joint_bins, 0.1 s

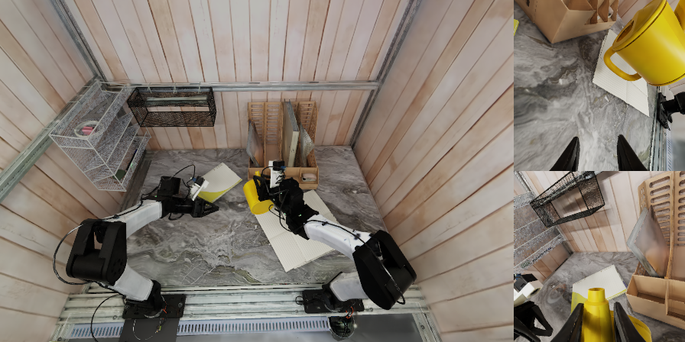R joints 34 78 41 29 1 21, 367 -65 234, 83 54 -15, 46 -81 -38, 30. L joints -8 91 50 -16 56 7, 315 116 116, 17 -86 -47, -61 -47 64, 38. Camera -133 -50 879, 64 -1 -77, -3 -100 -1

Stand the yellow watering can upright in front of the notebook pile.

128 131 120 145 121 130 0 129 130 126 135 135 119 107
